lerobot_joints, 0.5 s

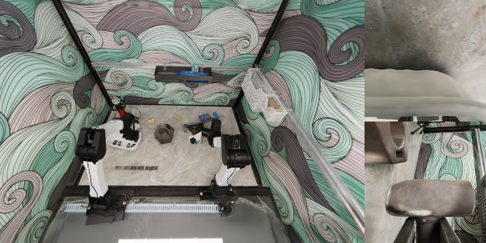R joints -6 97 36 39 -60 -105, 381 -197 156, 55 82 -18, 16 12 98, 20. L joints -13 121 84 -44 5 2, 410 198 25, 13 -12 -98, -27 -96 8, 31. Camera -146 -61 882, 62 -10 -77, -12 -99 3
{"right_j1.pos": -6.5, "right_j2.pos": 96.7, "right_j3.pos": 36.0, "right_j4.pos": 39.4, "right_j5.pos": -60.3, "right_j6.pos": -104.7, "right_grip.pos": 21, "left_j1.pos": -13.0, "left_j2.pos": 120.8, "left_j3.pos": 83.9, "left_j4.pos": -44.4, "left_j5.pos": 4.9, "left_j6.pos": 2.4, "left_grip.pos": 33}

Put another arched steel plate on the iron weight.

{"right_j1.pos": -6.5, "right_j2.pos": 96.7, "right_j3.pos": 36.0, "right_j4.pos": 39.4, "right_j5.pos": -60.3, "right_j6.pos": -104.7, "right_grip.pos": 0, "left_j1.pos": -13.1, "left_j2.pos": 121.6, "left_j3.pos": 83.4, "left_j4.pos": -42.5, "left_j5.pos": 4.6, "left_j6.pos": 1.8, "left_grip.pos": 32}
